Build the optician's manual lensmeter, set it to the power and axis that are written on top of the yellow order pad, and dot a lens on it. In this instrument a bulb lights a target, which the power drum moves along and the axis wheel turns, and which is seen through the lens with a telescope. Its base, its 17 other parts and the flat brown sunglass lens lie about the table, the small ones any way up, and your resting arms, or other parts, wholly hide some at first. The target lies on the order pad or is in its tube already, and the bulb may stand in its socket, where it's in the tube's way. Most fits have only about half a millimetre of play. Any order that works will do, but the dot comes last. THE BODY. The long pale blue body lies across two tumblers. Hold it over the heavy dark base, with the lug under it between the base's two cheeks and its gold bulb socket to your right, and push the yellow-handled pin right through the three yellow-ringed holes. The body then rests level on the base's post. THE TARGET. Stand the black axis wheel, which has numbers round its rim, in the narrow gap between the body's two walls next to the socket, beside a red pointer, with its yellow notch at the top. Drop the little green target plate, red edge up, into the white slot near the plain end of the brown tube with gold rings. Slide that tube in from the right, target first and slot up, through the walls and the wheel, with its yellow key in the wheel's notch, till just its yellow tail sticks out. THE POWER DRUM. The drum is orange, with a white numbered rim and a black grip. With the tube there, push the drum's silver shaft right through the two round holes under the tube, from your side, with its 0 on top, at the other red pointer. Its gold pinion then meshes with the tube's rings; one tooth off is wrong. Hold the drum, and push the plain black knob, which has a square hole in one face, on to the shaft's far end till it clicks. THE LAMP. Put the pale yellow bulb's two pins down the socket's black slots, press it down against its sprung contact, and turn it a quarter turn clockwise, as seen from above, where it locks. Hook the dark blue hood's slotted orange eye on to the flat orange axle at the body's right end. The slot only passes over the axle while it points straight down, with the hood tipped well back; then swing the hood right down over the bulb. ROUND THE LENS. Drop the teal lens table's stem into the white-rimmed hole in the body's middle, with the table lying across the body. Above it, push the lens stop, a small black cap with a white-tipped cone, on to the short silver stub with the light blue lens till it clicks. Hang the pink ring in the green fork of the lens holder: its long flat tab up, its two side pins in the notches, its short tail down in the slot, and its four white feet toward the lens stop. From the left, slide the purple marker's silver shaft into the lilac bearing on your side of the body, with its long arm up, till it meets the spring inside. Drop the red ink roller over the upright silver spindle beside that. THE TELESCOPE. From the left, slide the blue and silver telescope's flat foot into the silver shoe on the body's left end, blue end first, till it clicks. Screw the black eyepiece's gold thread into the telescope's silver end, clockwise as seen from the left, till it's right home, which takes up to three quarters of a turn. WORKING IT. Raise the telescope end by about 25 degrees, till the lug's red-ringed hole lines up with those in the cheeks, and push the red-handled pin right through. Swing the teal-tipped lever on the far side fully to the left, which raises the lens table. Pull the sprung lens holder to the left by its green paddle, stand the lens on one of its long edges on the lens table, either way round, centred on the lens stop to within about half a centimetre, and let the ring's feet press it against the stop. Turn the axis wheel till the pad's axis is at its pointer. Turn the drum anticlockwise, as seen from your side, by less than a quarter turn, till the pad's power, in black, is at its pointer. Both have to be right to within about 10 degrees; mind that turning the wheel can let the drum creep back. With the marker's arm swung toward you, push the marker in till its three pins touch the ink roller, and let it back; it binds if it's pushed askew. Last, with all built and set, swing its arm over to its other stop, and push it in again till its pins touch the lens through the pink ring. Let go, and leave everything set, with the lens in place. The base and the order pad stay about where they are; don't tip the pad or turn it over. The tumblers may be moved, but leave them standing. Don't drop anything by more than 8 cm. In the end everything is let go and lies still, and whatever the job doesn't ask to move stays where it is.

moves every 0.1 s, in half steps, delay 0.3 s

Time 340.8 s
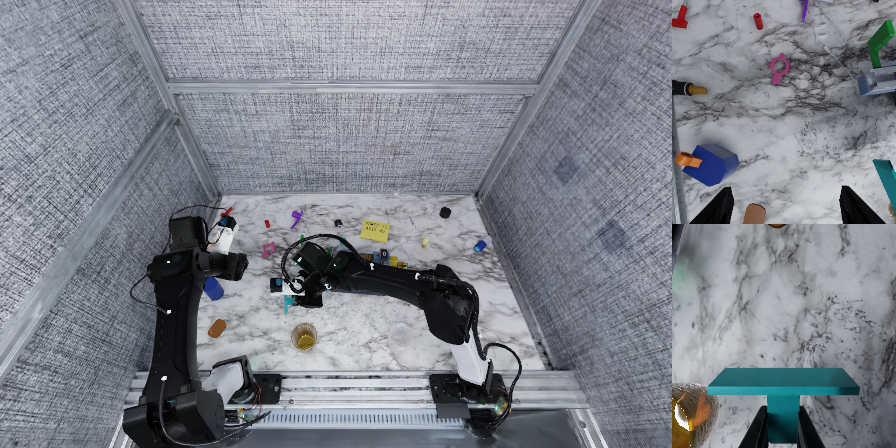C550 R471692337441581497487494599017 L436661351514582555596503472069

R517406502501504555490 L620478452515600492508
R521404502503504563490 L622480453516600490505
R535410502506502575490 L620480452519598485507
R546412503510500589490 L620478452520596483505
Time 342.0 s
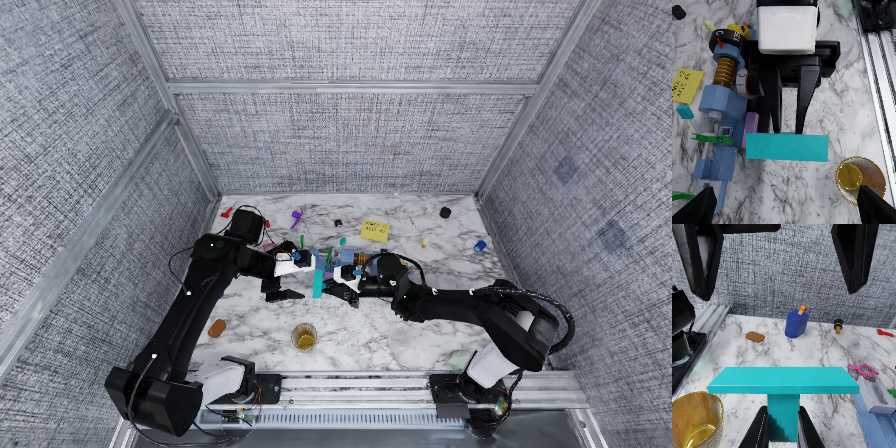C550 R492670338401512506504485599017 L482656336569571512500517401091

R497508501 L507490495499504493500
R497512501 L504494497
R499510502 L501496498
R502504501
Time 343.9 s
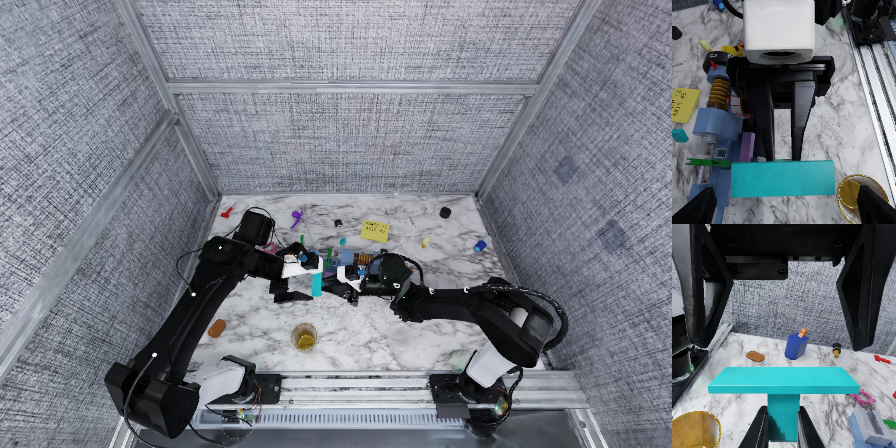C550 R491666337400504503502481598017 L488656335573568509496517402091

L505518507504496505500
L505520507504496505500
L507522508504496505500
L505522507504496505500
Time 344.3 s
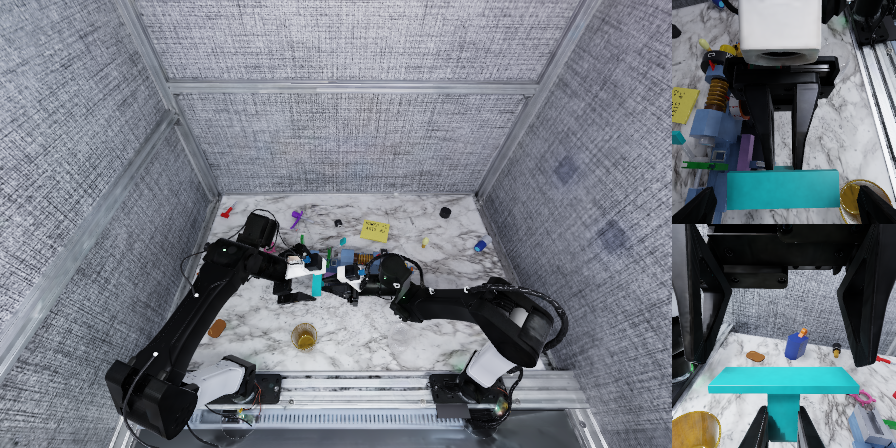C550 R491666337400504503502481598017 L490658335573568509496517402091

L503518508504496505500
L499514506504496505500
L499512506504496505500
L498514504503496506500
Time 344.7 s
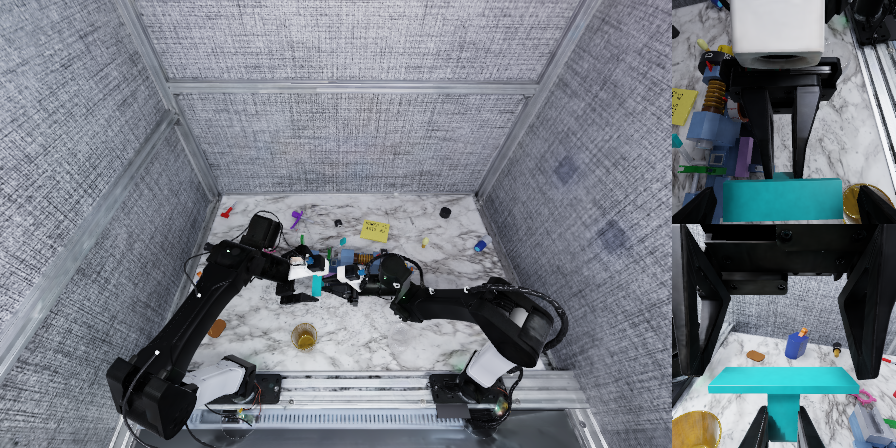C550 R491667337400504503502482598017 L491659335573568509496517402091

L498514504503496506500
L498512504503496504500
L498506504
hold
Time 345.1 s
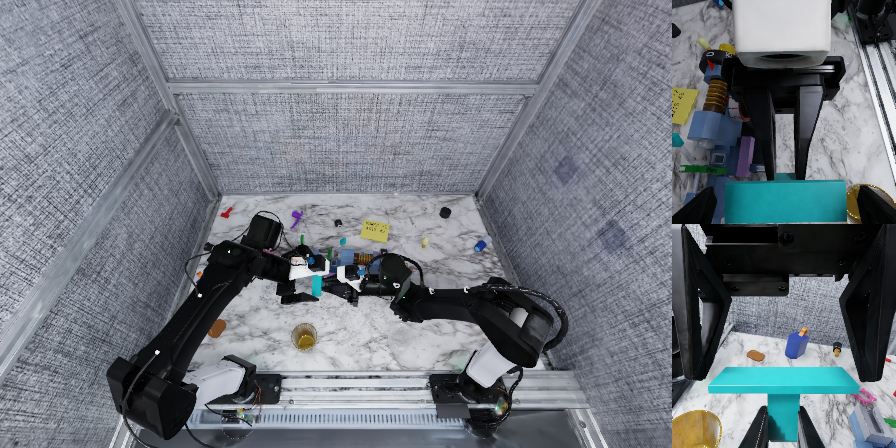C550 R491667337400504503502482598017 L491660335572568510497518402091

hold
hold
hold
hold
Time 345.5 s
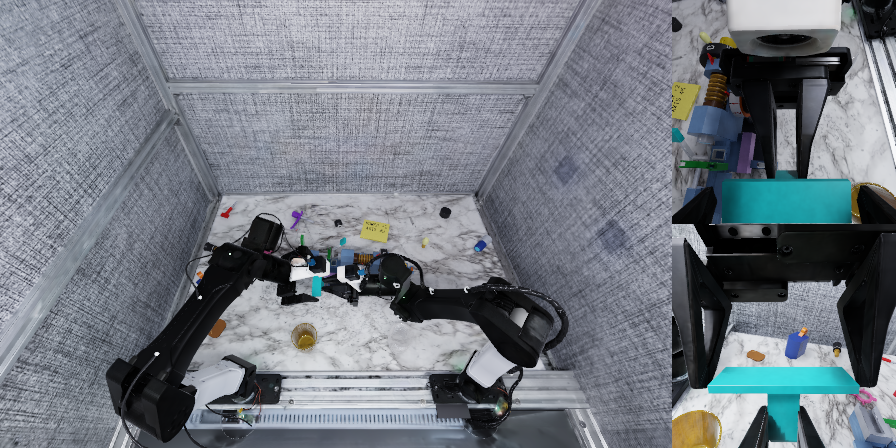C550 R491667337400504503502482598017 L491661336571569512498519402091

L501500498500502500471
L501500498500502500471
L500498500500502500484
L500498500500502500487
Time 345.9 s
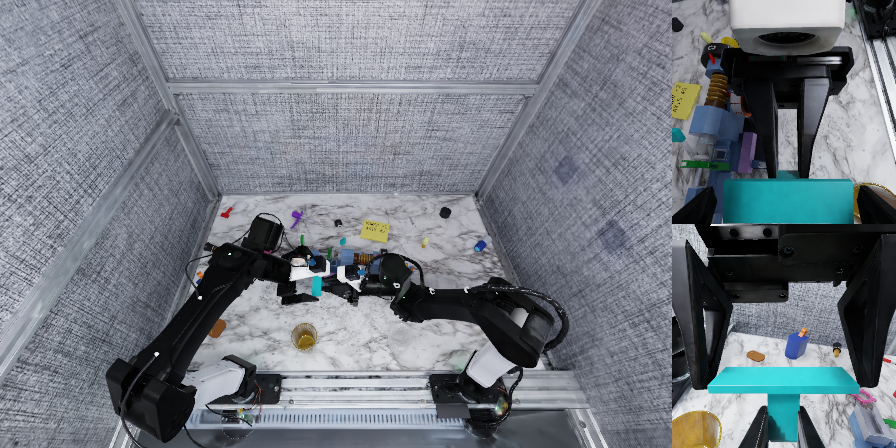C550 R491666337400504503502482598017 L491661336571569512498519402085

L500498500500502500487
L500498500500500500487
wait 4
R498500499500500500514
R498500499500500500513
R498500499500500500511
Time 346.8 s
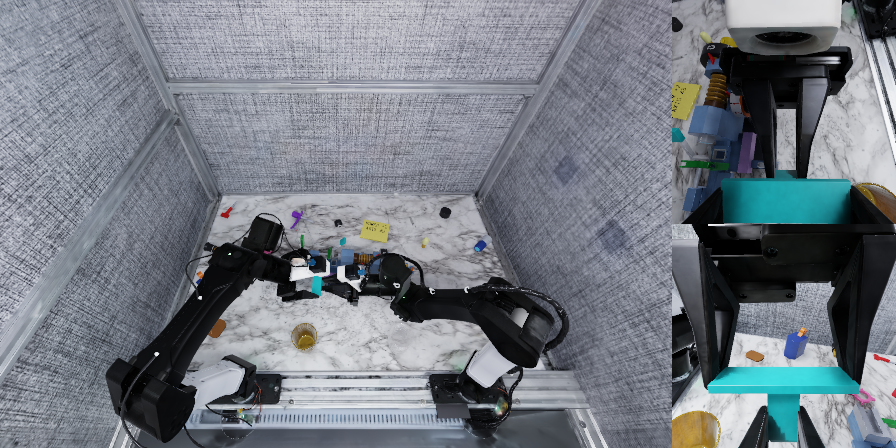C550 R491666337400504503503481598017 L491661336571569512498519402075

hold
hold
hold
hold
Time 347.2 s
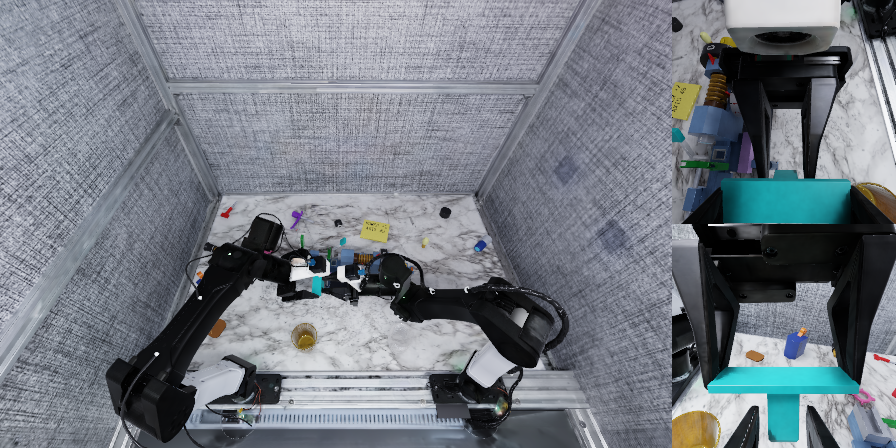C550 R492667337400504503503482598029 L491661336571569512498519402075

hold
R518500500
R533500501
R541500499
R530496500
R522498496
R521502495
R523504499
R523502499
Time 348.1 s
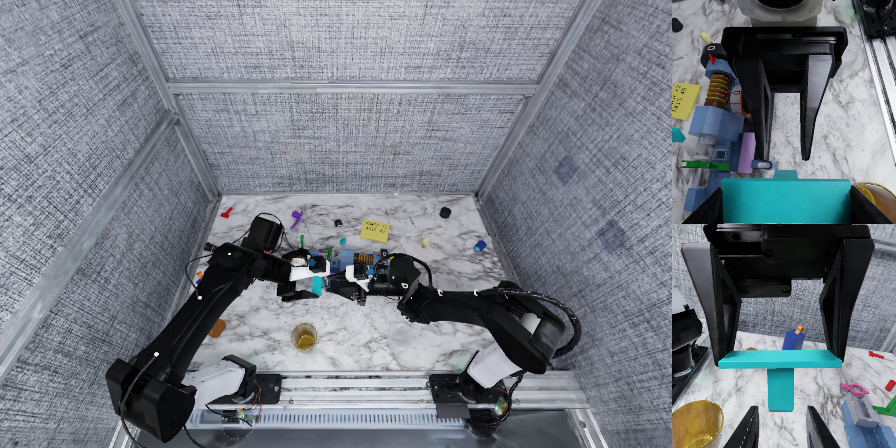C550 R497666337400504504504481598029 L491661336571569512498519402075

R522502498
R520502497
R519502499
R513504498
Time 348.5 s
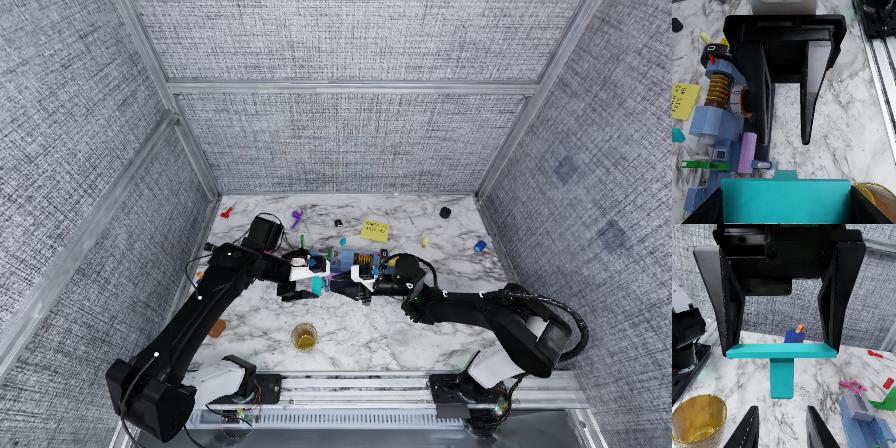C550 R500666337400504504503481598029 L491661336571569512498519402075

R508504497
R505506498
R503504499
R504504500
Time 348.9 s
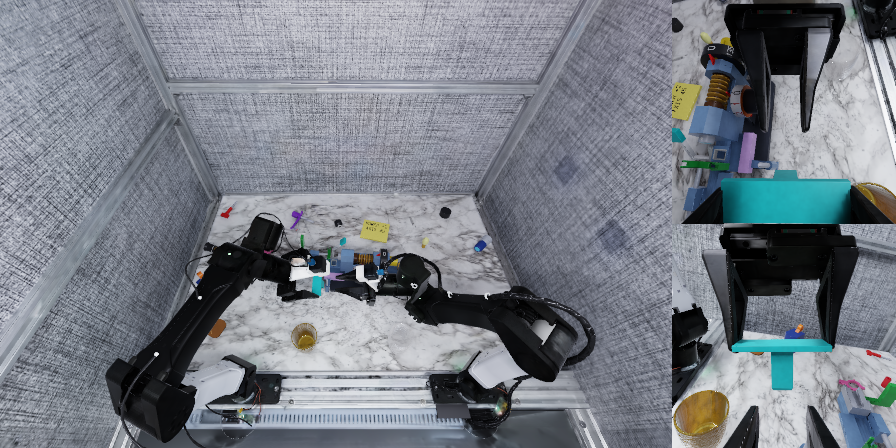C550 R502665337400503504503481598029 L491661336571569512498519402075

R504504502
R502504501
R500504500
hold
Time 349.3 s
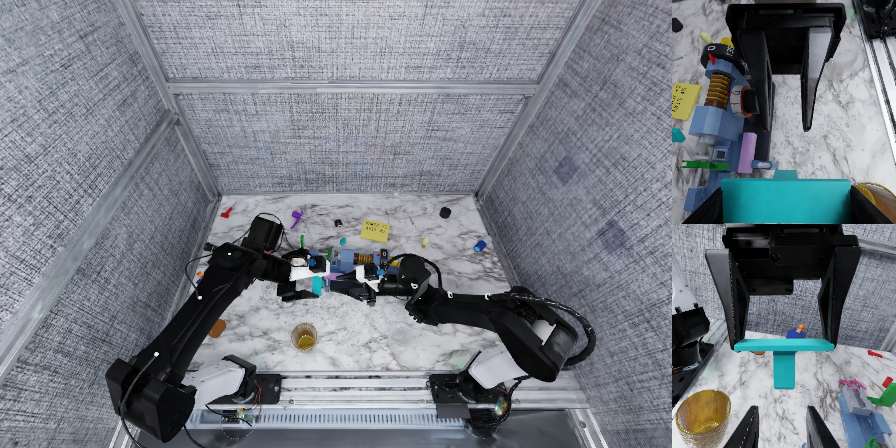C550 R502666337400503503503481598029 L491661336571569512498519402075

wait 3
R524502506494512495500 L507506522497502505490
R548502512489524492500 L514512543494502511490
R587500523479544484500 L523522577489502521490
R612498536473558479500 L526530597485502528490
R628510544464570474500 L528534607485504533490
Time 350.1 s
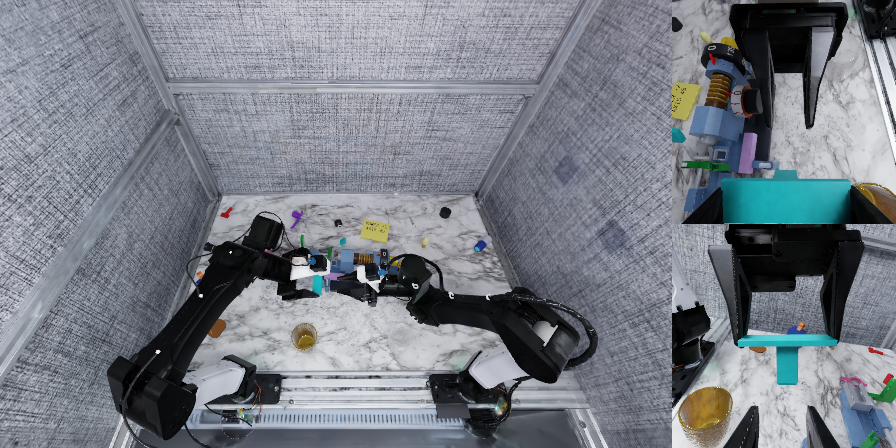C550 R504666336400505505504483598029 L491661338571570511498518402075

R633528547454574471500 L526538606484504535490
R636552546445576467500 L518536586485504533490
R641562546439576466500 L512534567484504530490
R642554543440576469500 L502540539484502526490
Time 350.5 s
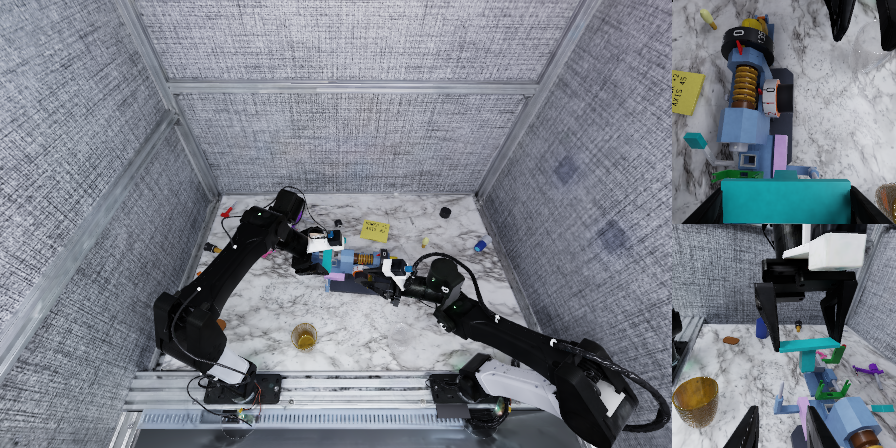C550 R522659339405509530529487595029 L497664356562578505495510401075

R644532539445574471500 L498548521486502522490
R645524533449572473500 L491550500489502517490
R645522528449572476500 L490544493492502511490
R645520524451570477500 L491536491494502508490
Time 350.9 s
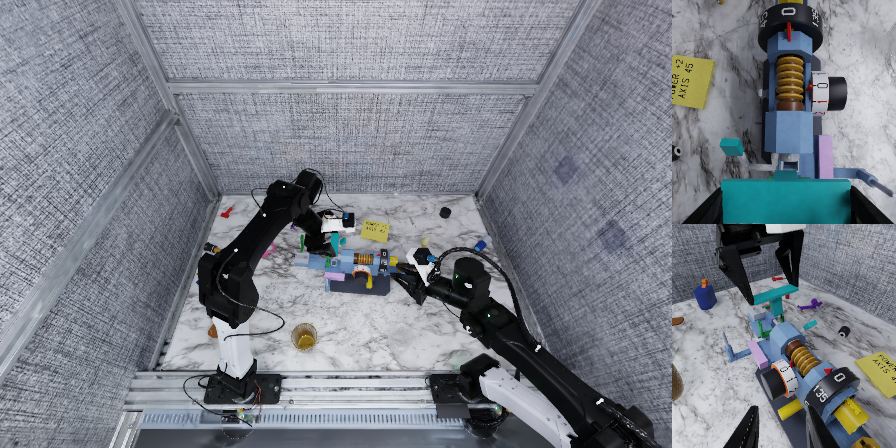C550 R543663346426532559562501578029 L502669370553585500493505400075

R645516521451570477500 L493542492495500506490
R645514521452568479500 L495544493497500505490
R644514519452566479500 L496544495
R646512515452566479500 L496536495
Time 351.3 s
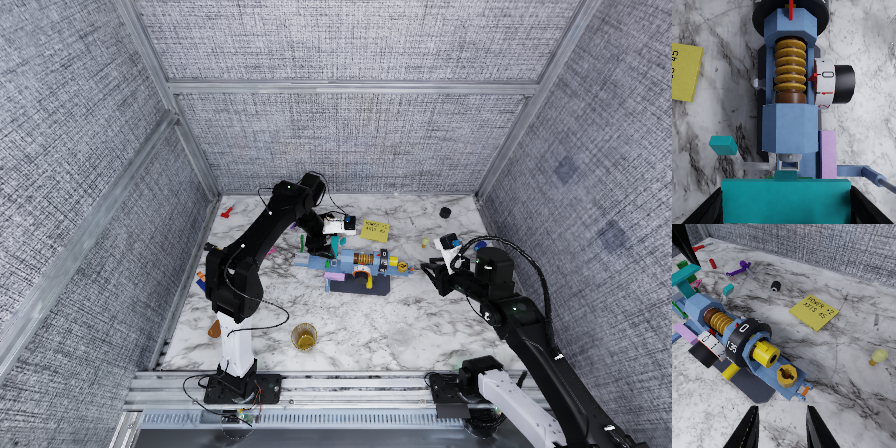C550 R566663352456552573587505549029 L501673371549587497492501400075

R644504514454564480500 L496530498
R598502506467544485500 L497522496
R554500496480526490500 L497512496
R519498490492510494500 L497506494
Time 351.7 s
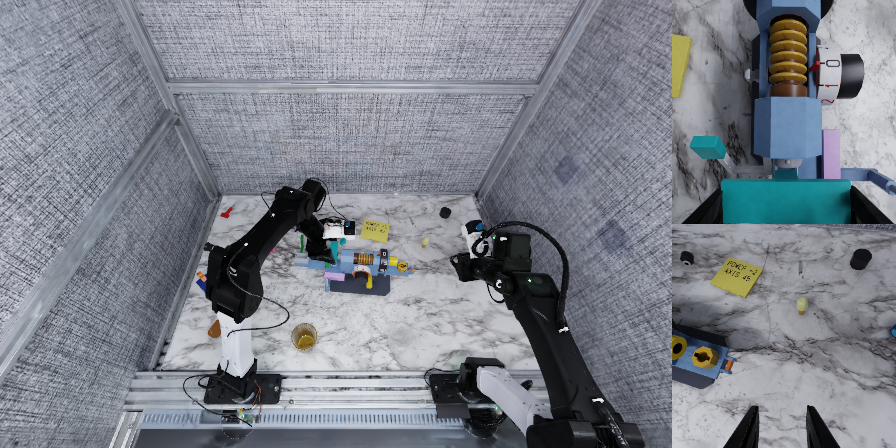C550 R588665357487572568599504515029 L501679370548588496492500400075

R507490495497506496500 L495508493
R506486501 L496508491
R505486503 L494508490
R503486504 L496504491
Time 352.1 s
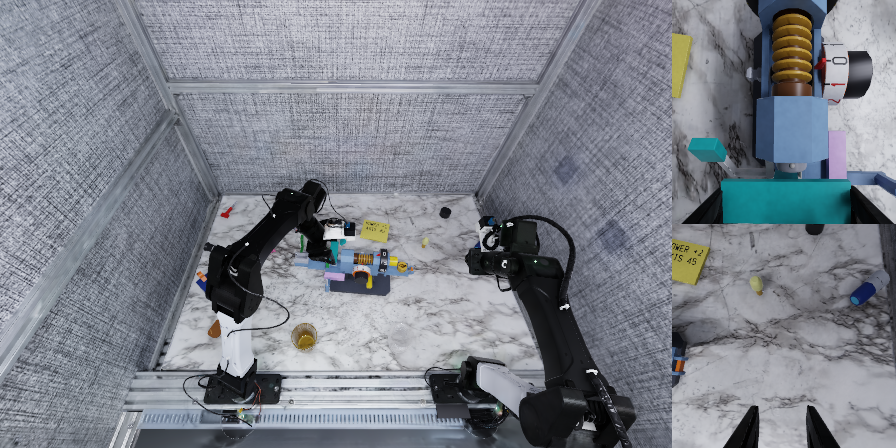C550 R598667357499580559600500501029 L501680371548587497492501400075

R501492503 L497498494
L499492497
L499492497
L500494500
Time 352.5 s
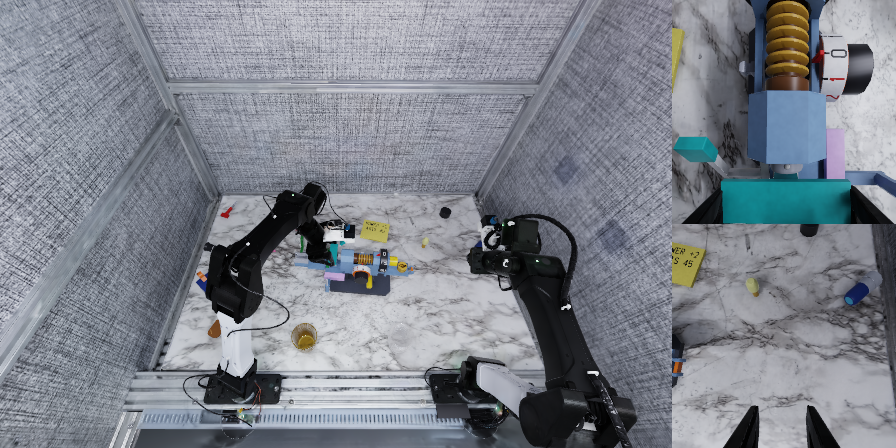C550 R599666357501580560600499499029 L500682370547588495492499400075

hold
hold
hold
L502504501
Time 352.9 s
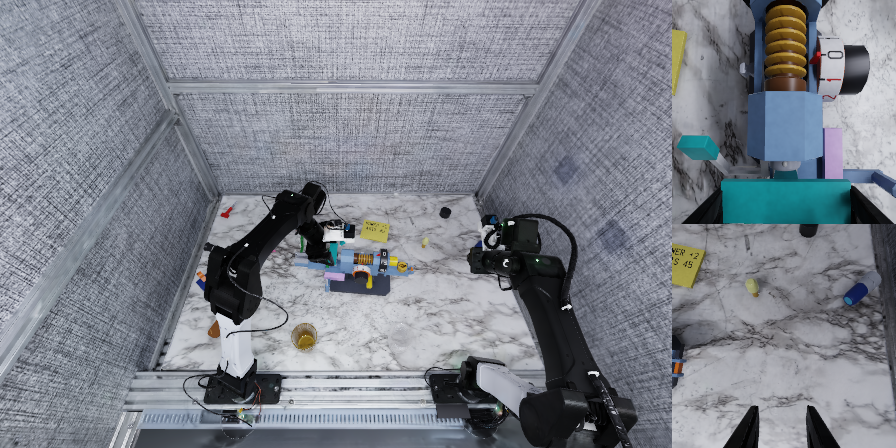C550 R598666357502580560600499498029 L500681370547588497492500400075

L504506500498502499490
L504506500
L503506499
L502508501
L502510501
L502512501
L502516501
L502520501
L502520501
L502516501
L502512501
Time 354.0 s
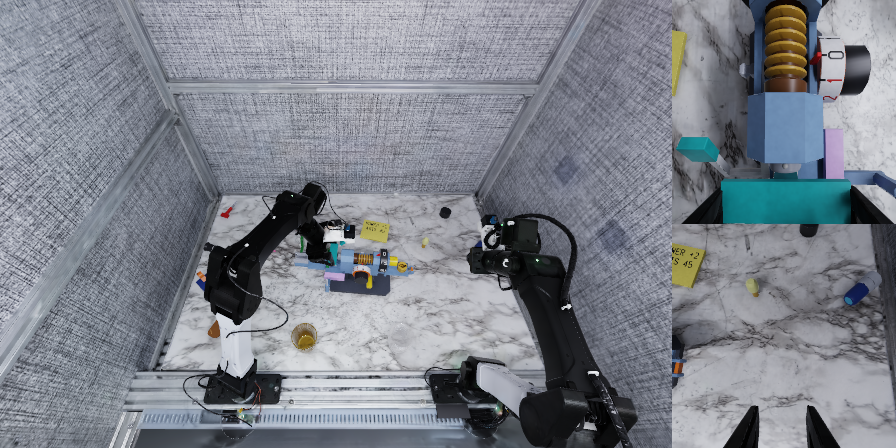C550 R598666357502580560600499499029 L501681370547588497492501400075

L500512500
L501512498
L501510498
L499510497
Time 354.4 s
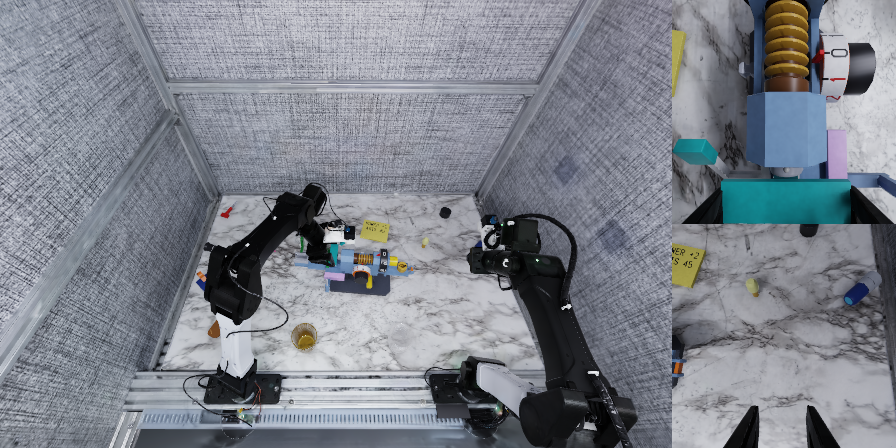C550 R598666357502580560600499499029 L501682370547588497491501400075

L501508498
L501508498
L500506500
L501506498
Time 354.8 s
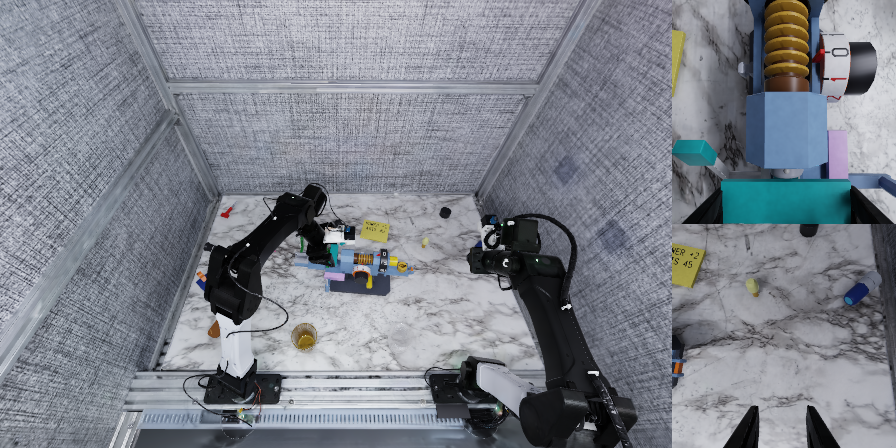C550 R598666357502580560600499499029 L501683370547588497491501400075

L501506498
hold
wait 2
L500510500
L498522499
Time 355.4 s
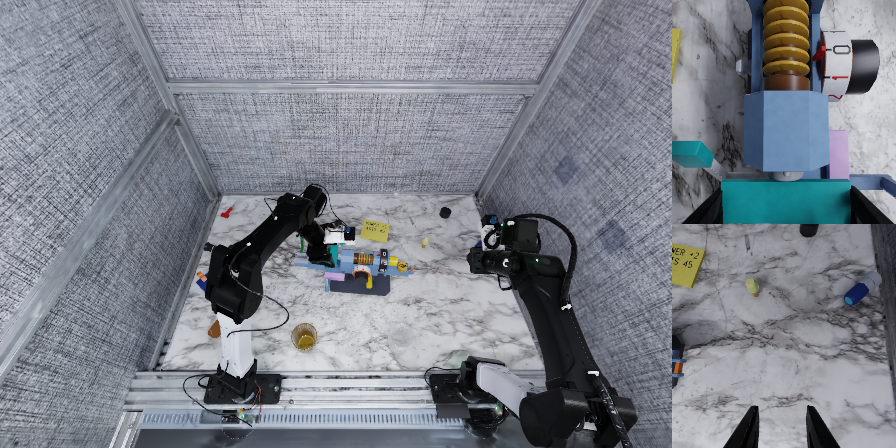C550 R598666357502580560600499499029 L501684370547588496491500400075

L500520500
L501522503
L499522502
L499524502
L499516502
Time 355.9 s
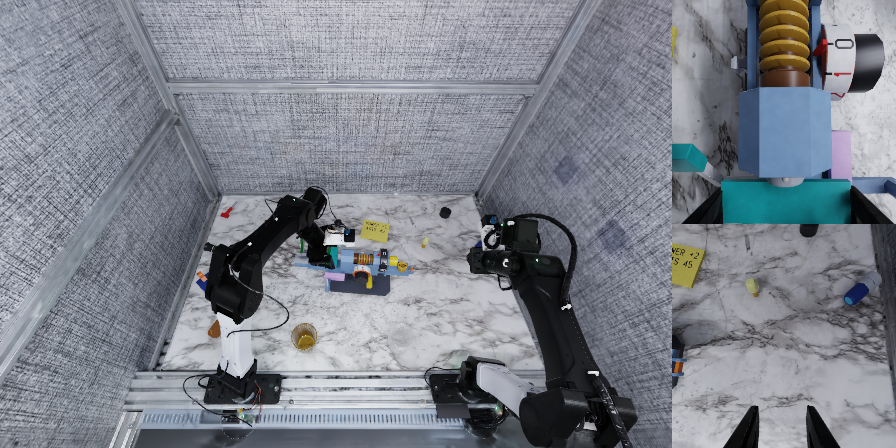C550 R598666357502580560600499499029 L501686370548588496491500400075

L499518502
L499520502
L499522502
L499522502
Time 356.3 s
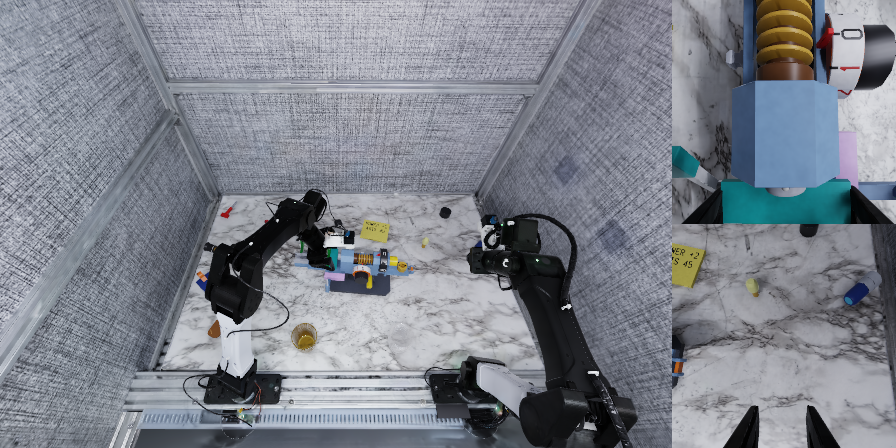C550 R598666357502580560600499499029 L501688370548588496491500400075

L497516501
L499512502
L497508501
L497506501
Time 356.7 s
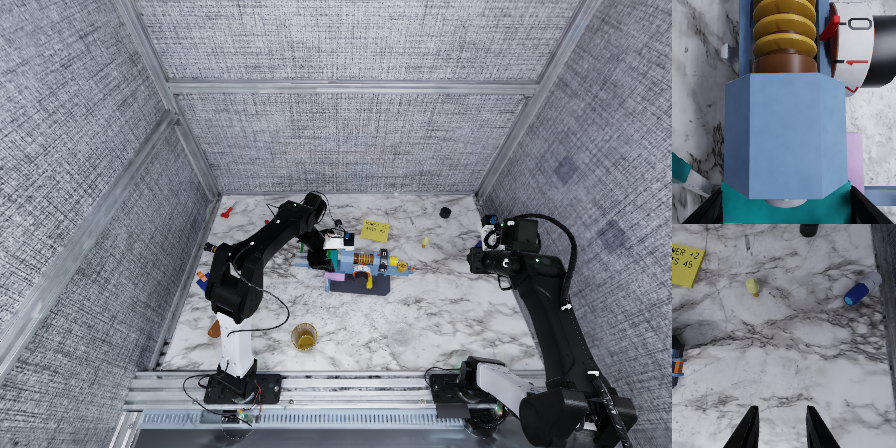C550 R598666357502580560600499499029 L501691370548588496491500400075

L497506501
L499506502
L499504502
L497504501
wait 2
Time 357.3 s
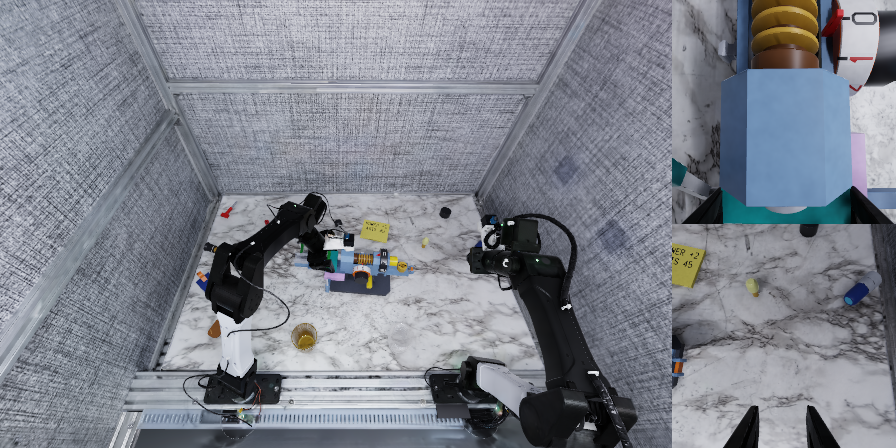C550 R598666357502580560600499499029 L501691370548588495491500400075

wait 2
L500500500500500500515
L500500500500500500515
L500500500500500500513
hold
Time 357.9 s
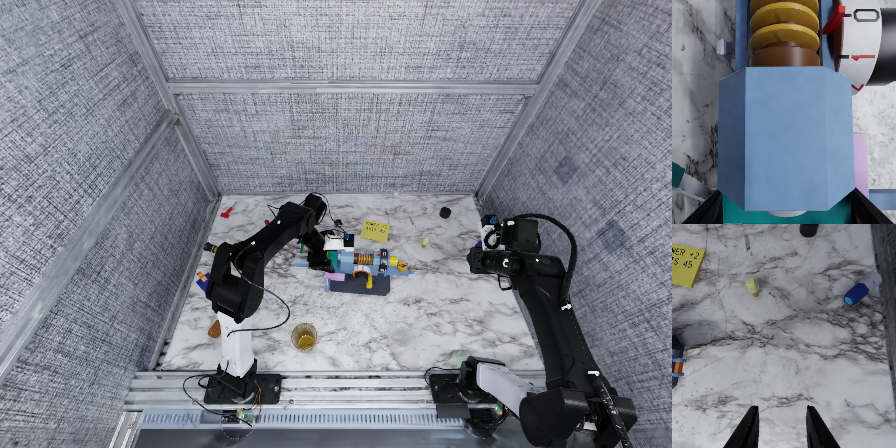C550 R598666357502580560600499499029 L501692370548588495491500400076

hold
hold
hold
hold
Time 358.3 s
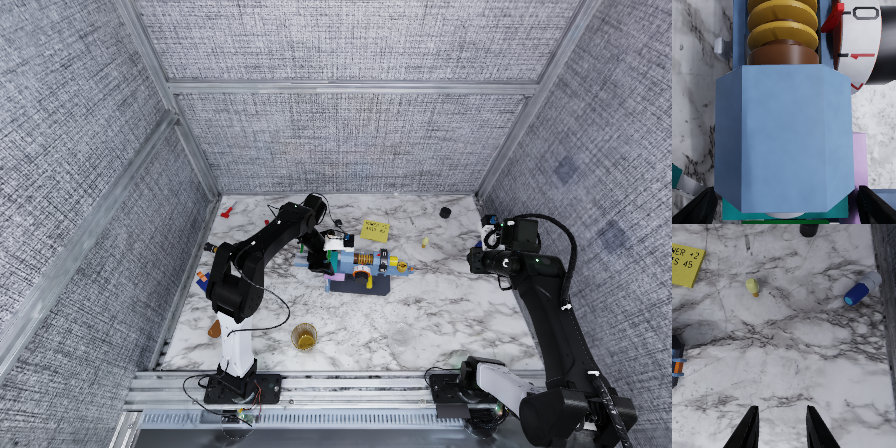C550 R598666357502580560600499499029 L501692370548588495491499400090

L495490502
L487482502
L486476502
L485470503
L487464507504498497500
L489462508505498498500
L492462507506498497500
L492458507506500497500
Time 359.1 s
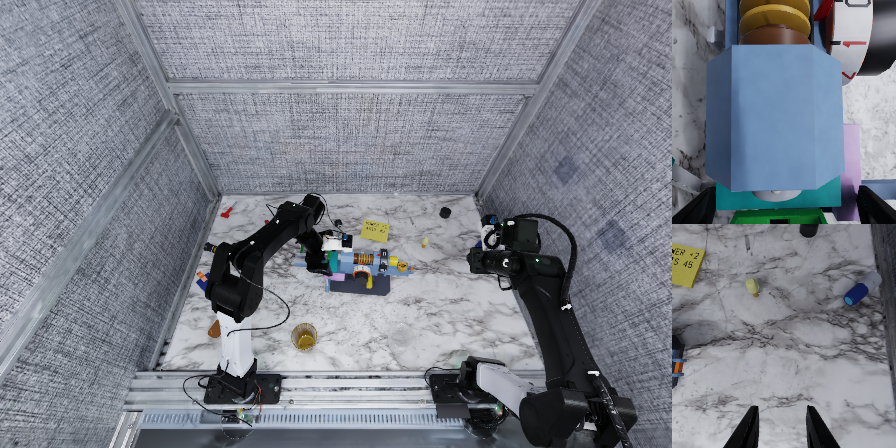C550 R598666357502580560600499499029 L499692369547588493491497400090

L486444510506498497500
L482430513506496497500
L483424520504486497500
L485426524498478499500
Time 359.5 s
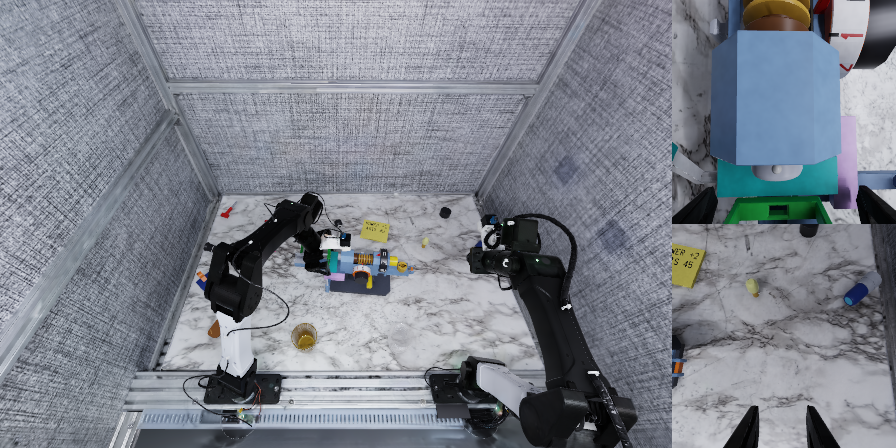C550 R598666357502580560600499499029 L497691369546588493491496400090

L491434529494468499500
L496444534488460501500
L497462548481440501500
L499470563474424502500
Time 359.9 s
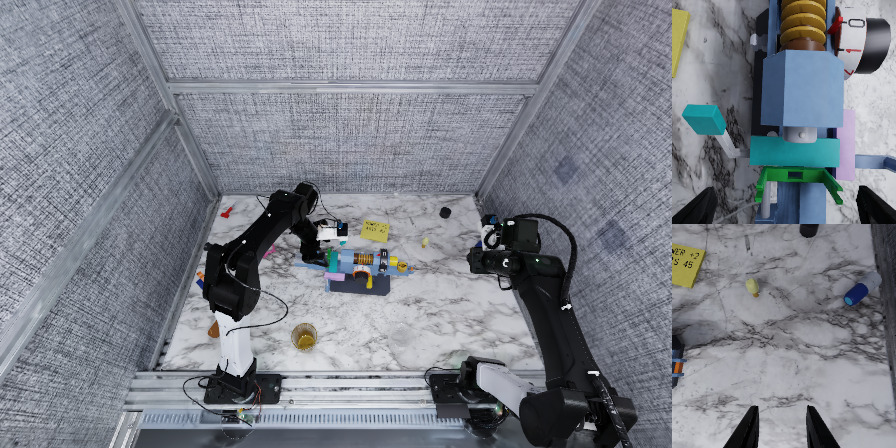C550 R598666357502580560600499499029 L496682373548588497497498400090

L499484576470410500494
L500496586471402499494
L499522588471398494489
L500536595473396491492
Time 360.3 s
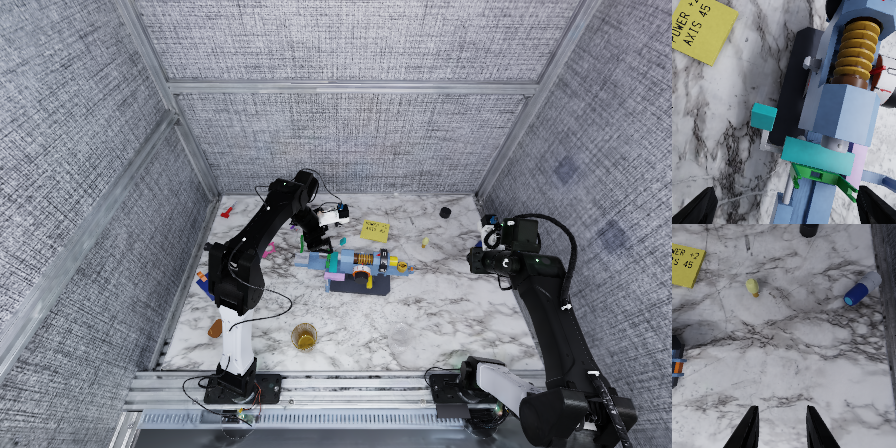C550 R598666357502580560600499499029 L497676381548588503523491403089

L503542603478394486489
L505542611481394484493
L508540615485394481489
L509540617487394477493
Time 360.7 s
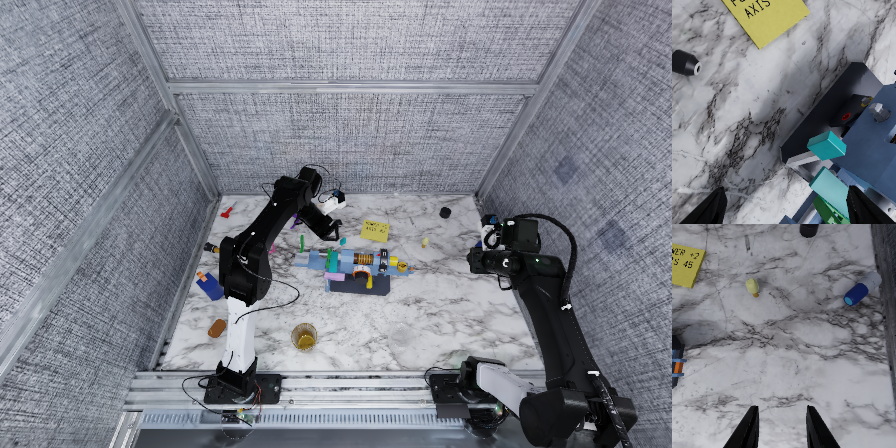C550 R598666357502580560600499499029 L498682391545589509563476426076

L508534619489396474489
L509528622492396471493
L508522624494396468489
L508522624496396464493
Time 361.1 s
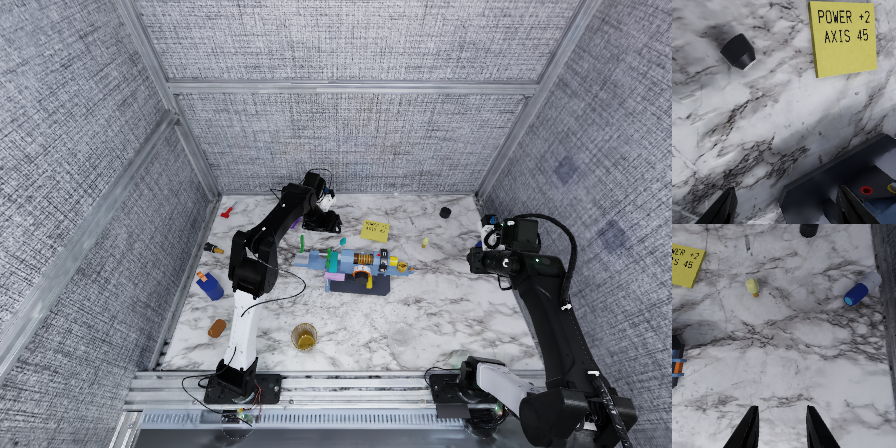C550 R598666357502580560600499499029 L499694403542589518588464469063

L505502598501422471500
L501482571507450481500
L498464551513472489500
L500456543515484492500
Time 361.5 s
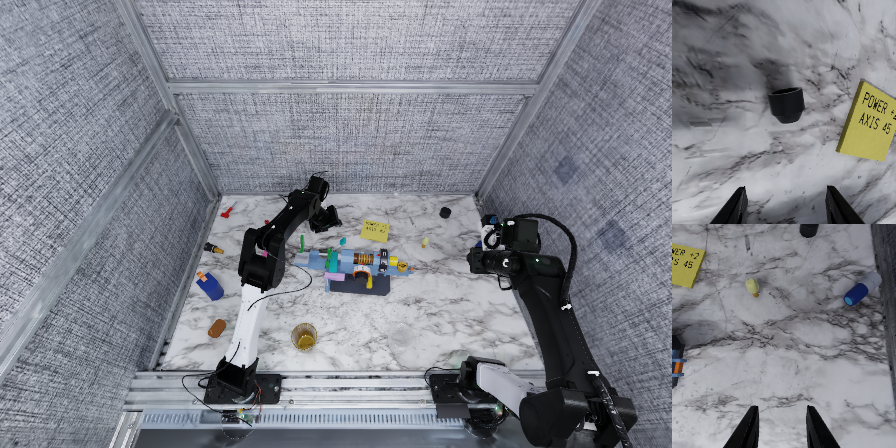C550 R598666357502580560600499499029 L500704416541587529588454515051

L498460538514490494500
L498462535515492497500
L497472528513494498500
L496486516507496499500
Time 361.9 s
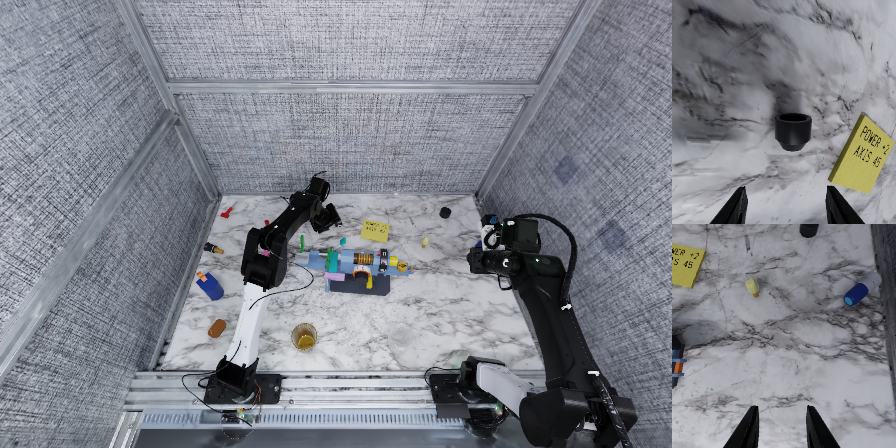C550 R598666357502580560600499499029 L501705420540585533582450528051

L499492506
L501494503
L502494501
L502494501
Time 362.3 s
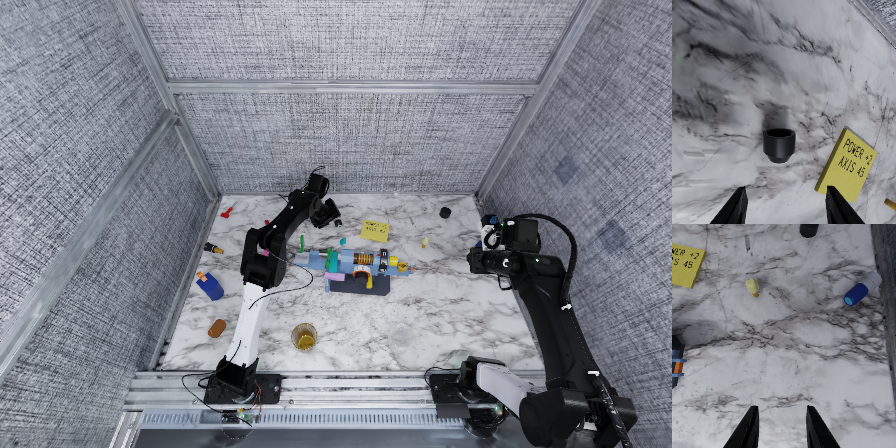C550 R598666357502580560600499499029 L500702424540583539581448528051

L501496498
hold
hold
hold
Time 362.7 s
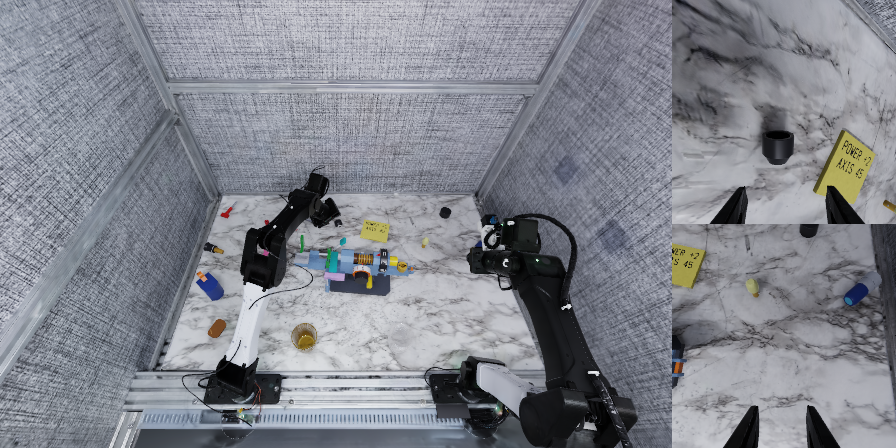C550 R598666357502580560600499499029 L500701424540583540581448528051

L509520505499504502493
L515534510499506506493
L517540511499506506500
L515554506495506509500
L512560499494506508500
L514552498494506508500
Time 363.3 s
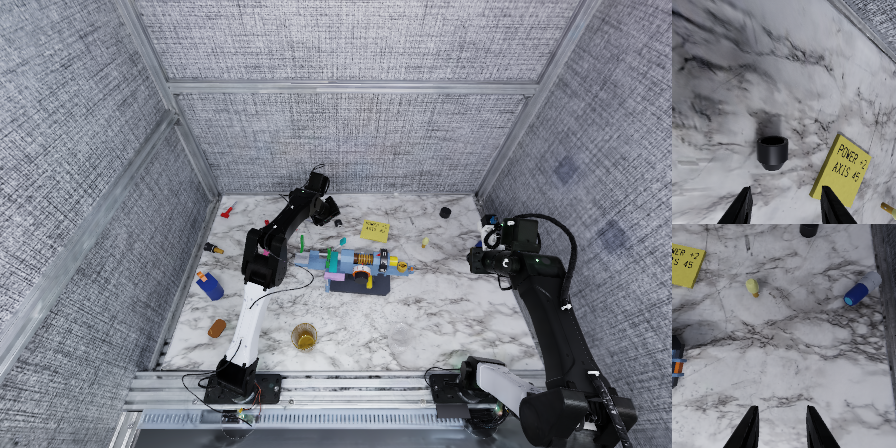C550 R598666357502580560600499499029 L501701426540582541580447527044

L513546496494508508500
L512534495495506506500
L509534491495506506500
L508538489493504505500
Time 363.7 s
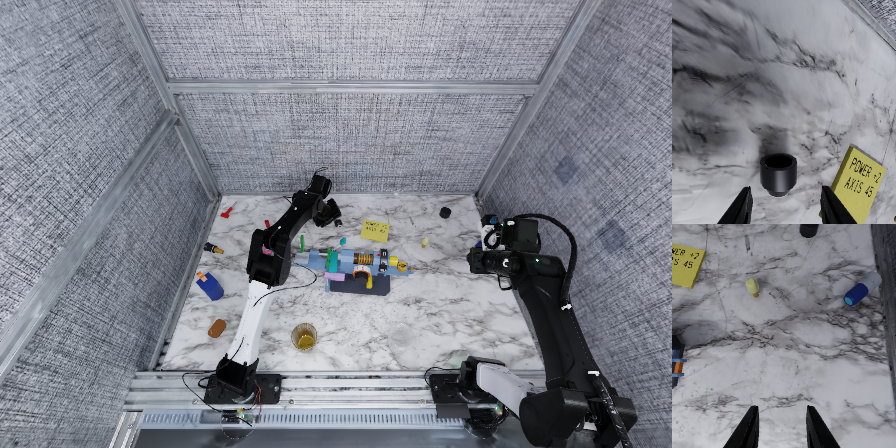C550 R598666357502580560600499499029 L502707428539583541582449526044

L509542491493504505500
L511544492493504505500
L511540492494504503500
L508532489494504503500
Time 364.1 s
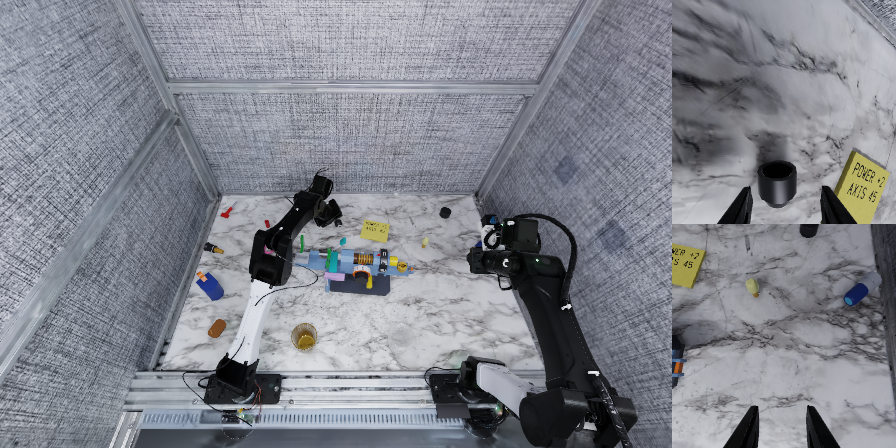C550 R598666357502580560600499499029 L503708429539583541582449525044

L508526489494504503500
L508524489495504504500
L507524490495504504500
L506524488494504503500
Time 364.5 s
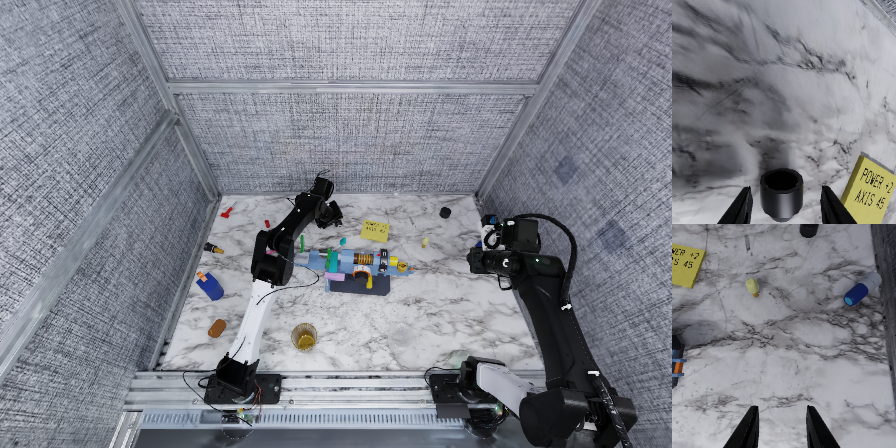C550 R598666357502580560600499499029 L503711430538583540583450526044

L506524489494504503500
L503516490496502503500
L501506494
hold
